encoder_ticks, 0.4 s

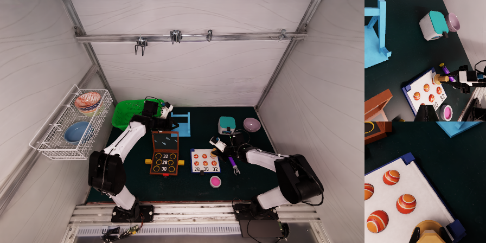R joints 16 86 36 -1 -27 -33, 312 -139 70, 41 59 -70, 84 -55 3, 21. L joints -16 94 80 -34 39 -14, 380 86 242, 32 -75 -57, -43 -66 62, 0. Camera -129 57 874, 65 0 -76, -1 -100 -1
2226,3027,2459,2032,1738,1675,21,1865,3117,2955,1662,2496,1888,0

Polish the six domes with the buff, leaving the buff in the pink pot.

2209,3011,2438,2004,1761,1662,0,1865,3117,2955,1662,2496,1888,0
